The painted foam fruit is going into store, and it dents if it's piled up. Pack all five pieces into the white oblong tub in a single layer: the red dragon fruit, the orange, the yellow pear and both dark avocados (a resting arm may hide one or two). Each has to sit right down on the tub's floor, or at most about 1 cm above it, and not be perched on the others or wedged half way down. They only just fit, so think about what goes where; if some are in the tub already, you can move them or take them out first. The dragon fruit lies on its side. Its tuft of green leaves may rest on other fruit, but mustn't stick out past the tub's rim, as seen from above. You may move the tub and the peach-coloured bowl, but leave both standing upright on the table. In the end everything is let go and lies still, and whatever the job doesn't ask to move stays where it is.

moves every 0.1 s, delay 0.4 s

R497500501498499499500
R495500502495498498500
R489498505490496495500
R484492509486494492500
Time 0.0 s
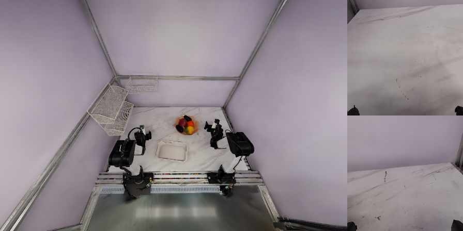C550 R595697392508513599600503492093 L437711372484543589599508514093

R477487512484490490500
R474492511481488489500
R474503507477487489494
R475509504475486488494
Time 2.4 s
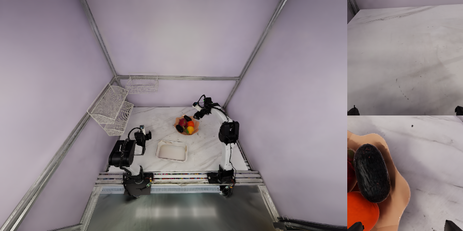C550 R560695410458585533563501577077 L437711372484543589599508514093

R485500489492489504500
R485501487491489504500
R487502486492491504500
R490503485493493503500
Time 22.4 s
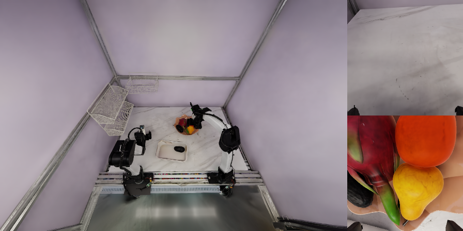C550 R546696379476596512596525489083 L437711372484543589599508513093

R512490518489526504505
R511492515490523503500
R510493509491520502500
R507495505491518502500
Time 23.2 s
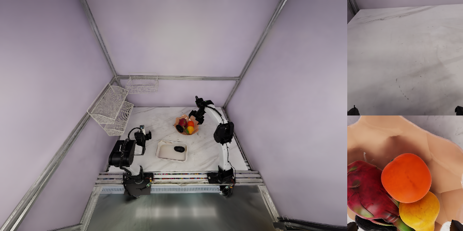C550 R552694394472596510579528446090 L437711372484543589599508513093

R502502502496510500500
R501501501497508500500
R501499501498506500500
R501497501499504500500
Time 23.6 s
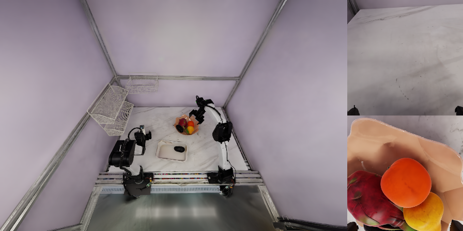C550 R553695396472596507570526434090 L437711372484543589599508513093

R501496501
R501496501
R502496501
R502495501
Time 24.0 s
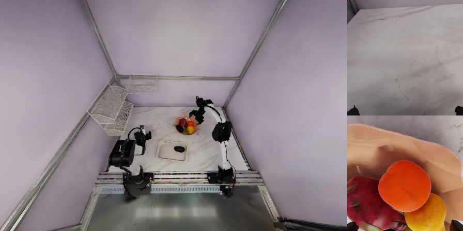C550 R553697396471596506566524429090 L437711372484543589599508513093

R502496500
R502498499
R502500499
hold
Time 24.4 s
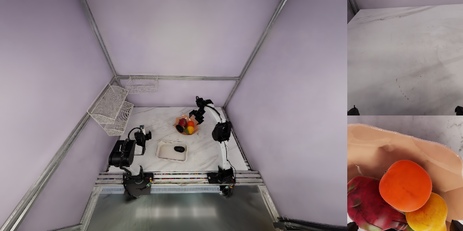C550 R553696396471596506566525429090 L437711372484543589599508513093

hold
hold
hold
R501503501500500499495
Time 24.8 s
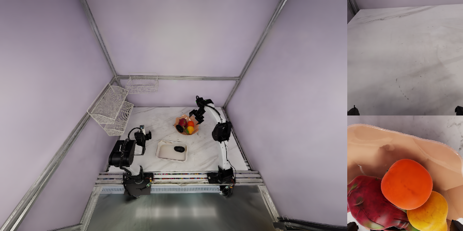C550 R553696396471596506565524428090 L437711372484543589599508513093

R501506501500500499495
R500509501
R500511502
R500513501
R500513502
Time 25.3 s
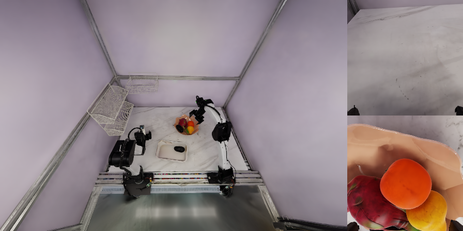C550 R553696396471596506565524428086 L437711372484543589599508513093

R500513502
R500513502
R500511502
R499510502
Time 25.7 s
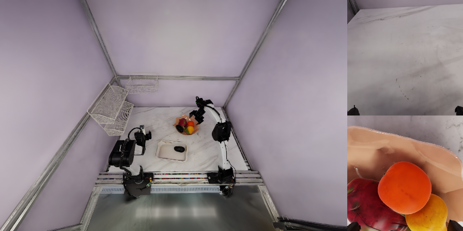C550 R553699396472596505565523428086 L437711372484543589599508513093

R498508502
R498511501
R497512501
R496510501
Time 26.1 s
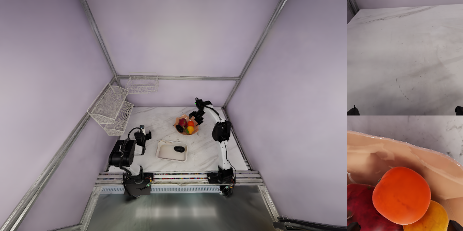C550 R553701396472596505565523428086 L437711372484543589599508513093

R496510502
R496512501
R496512501
R496513500
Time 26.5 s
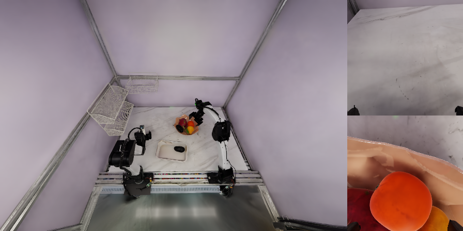C550 R553704397472596506565523427086 L437711372484543589599508513093

R496511500
R496511499
R495511500
R494514499
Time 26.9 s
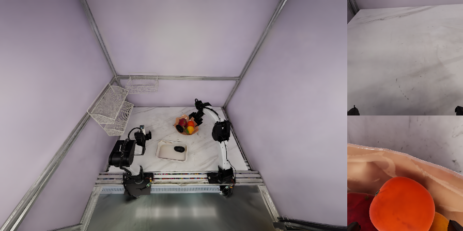C550 R553706397472596506564524427086 L437711372484543589599508513093

R493515499
R493515498
R493516498
R493515498
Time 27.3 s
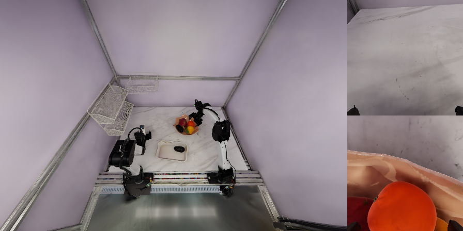C550 R553708398472596507564524427086 L437711372484543589599508513093

R493515499
R493515499
R494513498
R495510498
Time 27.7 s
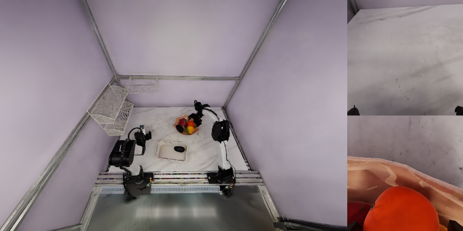C550 R552711398472596506564524427086 L437711372484543589599508513093

R496508498
R496507497
R496507497
R496507497
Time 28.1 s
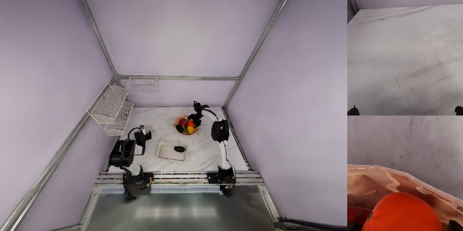C550 R551713398472596507564524427086 L437711372484543589599508513093

R496505497
R498503498
hold
hold
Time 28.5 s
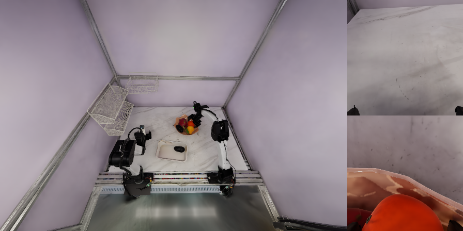C550 R551714398472596507564524427086 L437711372484543589599508513093

hold
hold
R501500500500500500495
R501499500500500500495
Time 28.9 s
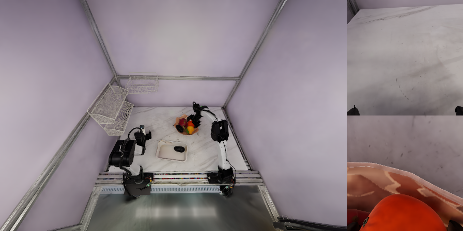C550 R550715398472596506565524428086 L437711372484543589599508513093

R501499500500500500490
R501499500500500500490
R501499500500500500490
R500499500500500500490
R500499500500500500490
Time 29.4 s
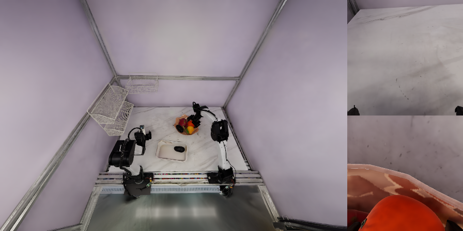C550 R550715398472596506565524428078 L437711372484543589599508513093

R500499500500500500490
R500499500500500500495
R500499500500500500495
R500499500500500500495
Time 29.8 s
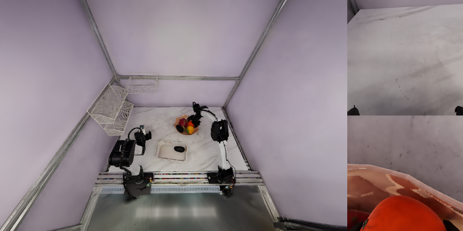C550 R550715398472596506565524428074 L437711372485543589599508513093

R500499500500500500505
hold
hold
R500494501
